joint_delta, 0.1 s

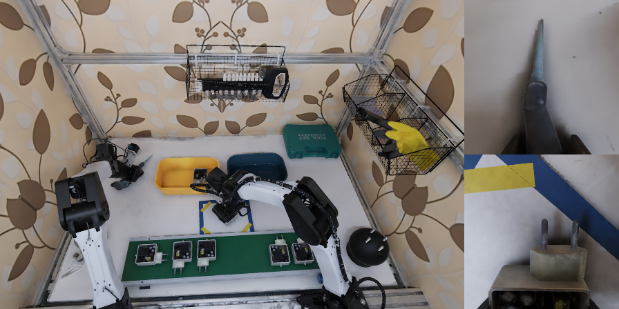R joints 43 124 90 -47 1 4, 323 -4 25, 12 10 -99, 64 -77 0, 59. L joints 14 136 99 -24 24 34, 555 368 15, 53 -29 -79, -46 -89 2, 38. Camera -107 30 867, 65 -7 -76, -9 -100 2

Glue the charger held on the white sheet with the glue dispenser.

R501506498509504501459 L499470541418496506462
